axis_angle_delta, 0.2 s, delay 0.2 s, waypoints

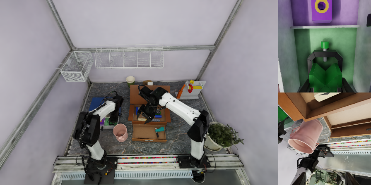R 213 38 200, -27 44 -85, -50 -82 -27, 55. L 288 258 55, 2 23 -97, 100 -3 1, 40. Camera -115 52 888, 63 0 -77, -1 -100 -1

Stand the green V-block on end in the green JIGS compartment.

right position: 0.0 0.0 0.0; rotation: -0.41 0.91 0.05 0.9; gripper: 5.4
left position: 0.0 0.0 -0.7; rotation: -0.30 -0.95 -0.12 0.5; gripper: 0.0
